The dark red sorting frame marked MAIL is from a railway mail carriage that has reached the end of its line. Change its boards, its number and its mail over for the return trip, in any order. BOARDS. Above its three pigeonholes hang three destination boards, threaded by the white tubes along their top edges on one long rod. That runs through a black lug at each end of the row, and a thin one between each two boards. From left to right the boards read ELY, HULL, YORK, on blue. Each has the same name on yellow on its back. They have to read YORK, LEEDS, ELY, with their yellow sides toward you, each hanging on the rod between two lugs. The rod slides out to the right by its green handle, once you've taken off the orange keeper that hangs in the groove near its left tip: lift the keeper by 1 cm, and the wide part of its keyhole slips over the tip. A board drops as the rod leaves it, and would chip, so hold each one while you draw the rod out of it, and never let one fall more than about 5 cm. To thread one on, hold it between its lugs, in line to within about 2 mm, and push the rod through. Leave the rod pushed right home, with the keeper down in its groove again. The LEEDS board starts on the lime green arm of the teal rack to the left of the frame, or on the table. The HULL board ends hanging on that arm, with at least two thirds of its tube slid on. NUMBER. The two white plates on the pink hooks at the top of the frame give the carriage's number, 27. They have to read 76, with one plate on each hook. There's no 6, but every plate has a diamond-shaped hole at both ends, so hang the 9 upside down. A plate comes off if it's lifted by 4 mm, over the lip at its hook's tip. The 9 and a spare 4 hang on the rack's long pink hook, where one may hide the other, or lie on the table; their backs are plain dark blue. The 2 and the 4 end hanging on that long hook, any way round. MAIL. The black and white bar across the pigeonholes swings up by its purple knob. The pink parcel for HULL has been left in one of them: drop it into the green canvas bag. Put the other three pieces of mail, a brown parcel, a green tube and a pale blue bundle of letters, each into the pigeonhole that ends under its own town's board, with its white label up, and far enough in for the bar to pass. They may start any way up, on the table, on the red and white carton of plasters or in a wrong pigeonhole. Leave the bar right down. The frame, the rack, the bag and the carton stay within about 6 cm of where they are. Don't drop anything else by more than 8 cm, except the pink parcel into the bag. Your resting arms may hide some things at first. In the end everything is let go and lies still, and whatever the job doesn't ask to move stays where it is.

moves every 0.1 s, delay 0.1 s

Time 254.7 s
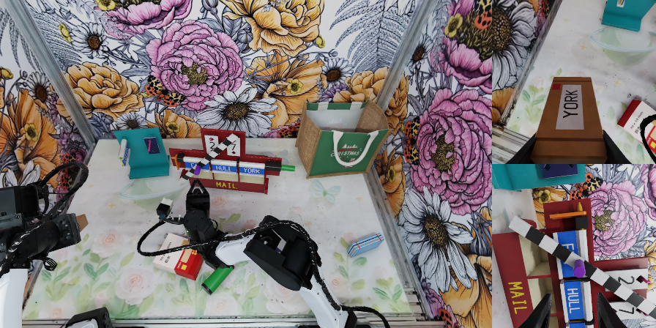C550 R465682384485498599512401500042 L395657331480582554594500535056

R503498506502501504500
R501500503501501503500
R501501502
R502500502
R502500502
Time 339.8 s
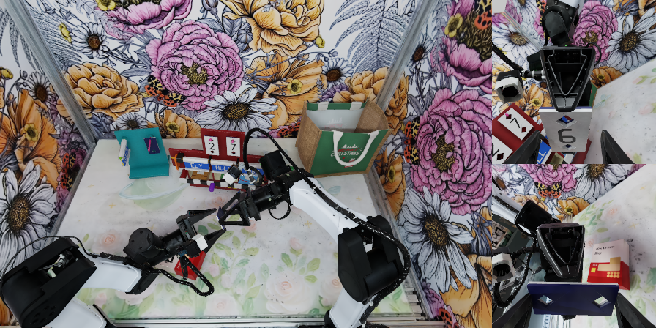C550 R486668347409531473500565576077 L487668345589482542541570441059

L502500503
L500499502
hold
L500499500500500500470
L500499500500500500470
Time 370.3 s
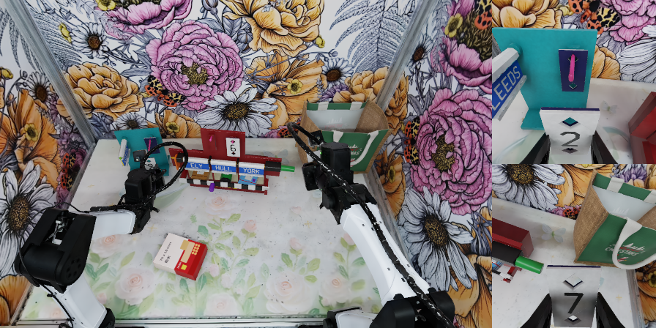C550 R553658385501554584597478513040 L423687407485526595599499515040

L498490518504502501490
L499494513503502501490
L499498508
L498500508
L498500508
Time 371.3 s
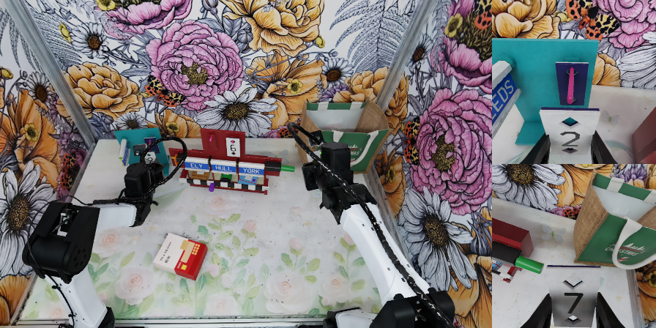C550 R553658385501554584597478513040 L422685413487523597599499513040

hold
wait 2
L499501502
L499501505
L497500507
L496499507
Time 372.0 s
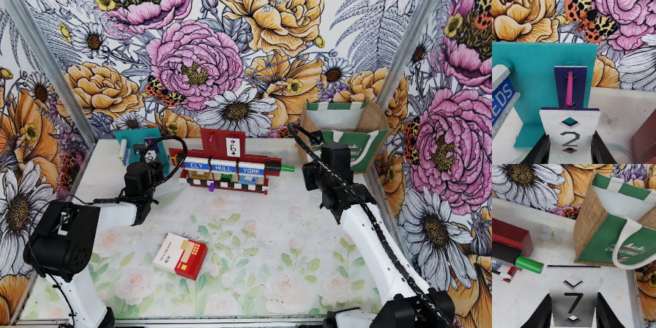C550 R553658385501554584597478513040 L422685414487522597599499513039

L497500504
L499502502
L500505500
L501506499
L500505499
L500505499
L500505499
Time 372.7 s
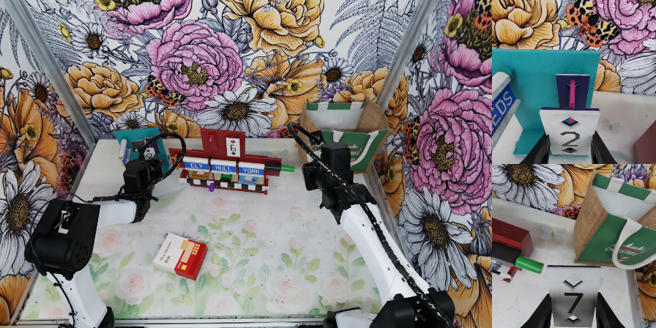C550 R553658385501554584597478513040 L421684416487521597599498513039

L500504499
L500503499
hold
hold
hold
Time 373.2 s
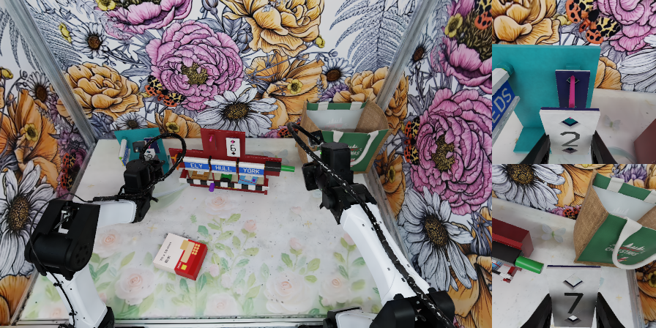C550 R553658385501554584597478513040 L421685415487522597599499513039

hold
L500501504
L500502507
L500501511
L498501513500500499490
L498500513
L497498512501500499490
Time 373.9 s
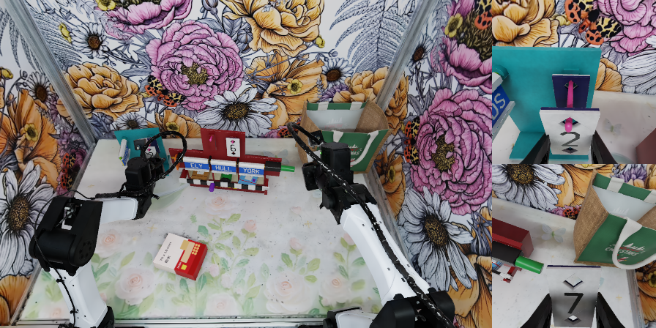C550 R553658385501554584597478513040 L421685419487522597599499513039

L498501508
L499506504
L500505502
L499502501
L499502500
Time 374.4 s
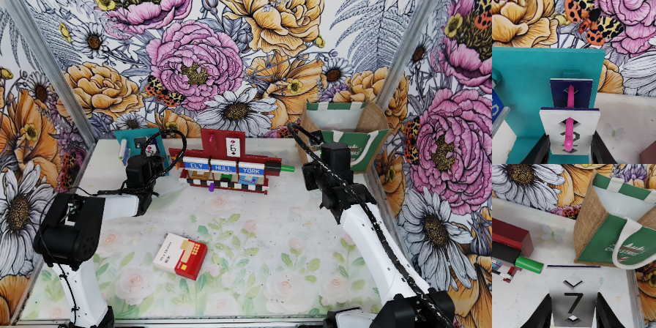C550 R553658385501554584597478513040 L421686421487522597599498513039

L499502500
L499502500
L499502500
L500502500
L499502500
L499502500
L500502499
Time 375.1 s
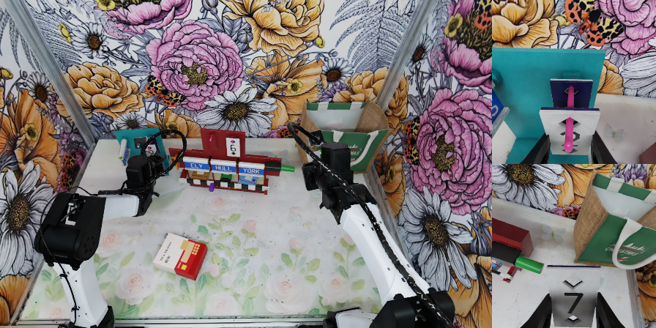C550 R553658385501554584597478513040 L421686421487521597599498513039

L500502499
L500502499
L500502499
L500502499
L500502499
L500502499
L499502499
L499502499
L500502499
L500502499
L500502499
L500502499
L500502499
L500502500
L500502500
R497494509505505500490 L500502499499500500522
R494488517511511500490 L500502499499500500522
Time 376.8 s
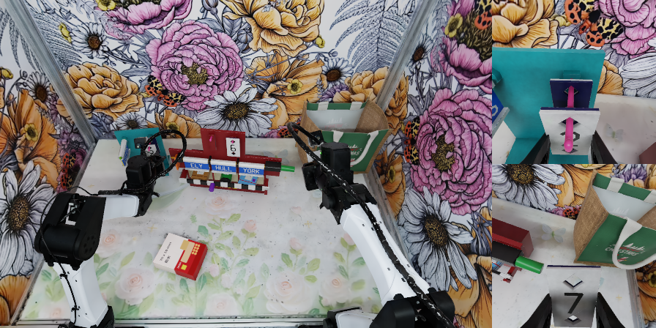C550 R553658385501553585597478512040 L421686421488521597599498513042

R474490524514511499490 L499501499499500500515
R455494525515510499490 L499496500
R440497520516509500490 L503488491502500500500
R436497514517509502490 L507481481503500499500
R435492505519510505490 L508478472504499499500
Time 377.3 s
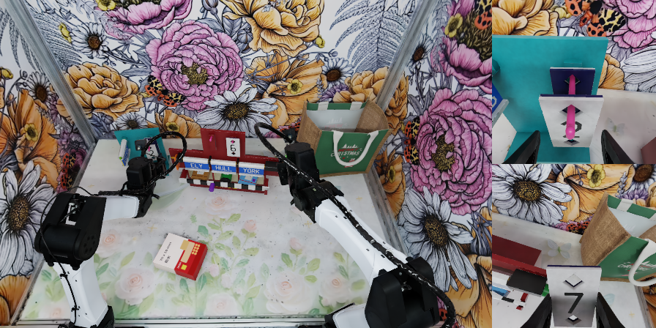C550 R532660393506541591596473505040 L420691419487526596599499513060

R435489499521511508490 L506467470506499499500
R435485494522511511490 L507463476508499499500
R436483491522511514490 L505467482508499499500
R437479493523511516490 L503478491506500499500
R437478495523510518490 L503486498504501500500
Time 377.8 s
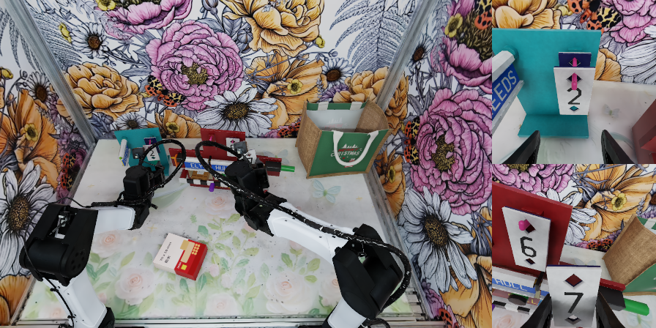C550 R500661390507522597598479498040 L422688409487526596599499514060

R443478499520509517490 L503484501505501500500
R449480500517507516490 L504483502505501500500
R460485504513505513490 L505483502505501500500
R468491506510504510490 L505483502505501500500
R482497513506504506490 L505483502505501500500
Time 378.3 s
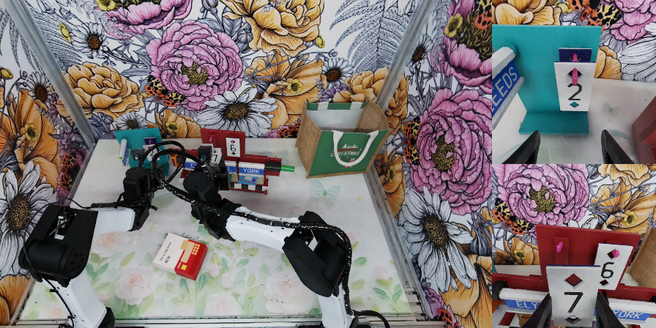C550 R479657392509505599599495491040 L422688409487526596599499514060

R492500519504504504490 L504483502505501500500
R500499517502504502490 L503483502505501499500
R503498515501503501490 L503484502505501499500
R504499510 L503485501504501499500
R502501505 L503486501504501500500
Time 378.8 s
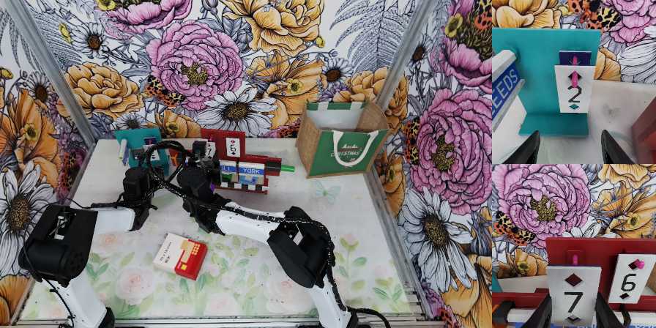C550 R476656398512501599599501488040 L422687409487524596599498514060

R499505502 L502489501
R498506501 L501494501
R498506501 L500498501
R498506501
R498505501
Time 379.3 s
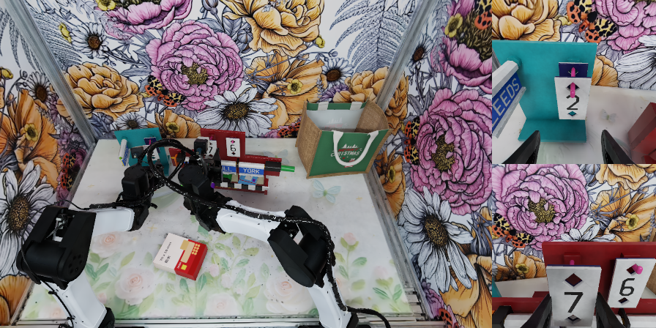C550 R476656398512501599599501488040 L422684409488522597599498513060

R499503501
hold
hold
hold
hold
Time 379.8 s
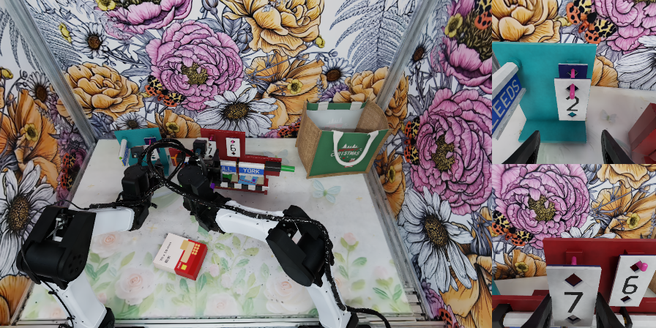C550 R476657398512501599599500488040 L422684410488521597599498513060

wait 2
R500501503
R500501506
R501501509
R502501510
R502502508
R501502505
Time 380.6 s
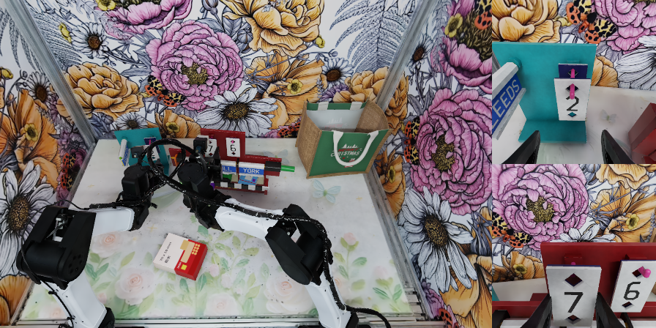C550 R476656401514501599599501486040 L422684410488521597599498513060

R499502502
R499502502
R499502502
R499502501
R499502501
R500502501
hold
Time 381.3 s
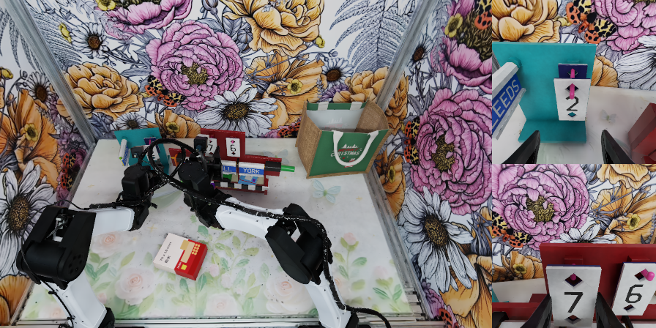C550 R476657401513501599599500487040 L422684410488521597599498513060

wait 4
R499501503
R499502507
R500500510
R502498512501500501490
R501501508
